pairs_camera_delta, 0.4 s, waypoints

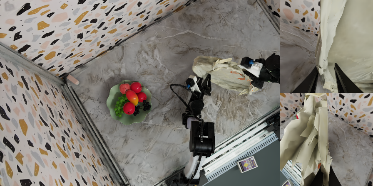R 413 -86 1100, -59 -15 79, 38 -92 12, 4. L 325 -85 1350, 38 -92 9, 67 21 -71, 37. Camera 1430, 0 -13 -99

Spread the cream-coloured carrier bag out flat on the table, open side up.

R: grip=-4 | L: position x=-1 y=+0 z=+2 rotation rx=-0.2 ry=-0.1 rz=-0.4 grip=-13
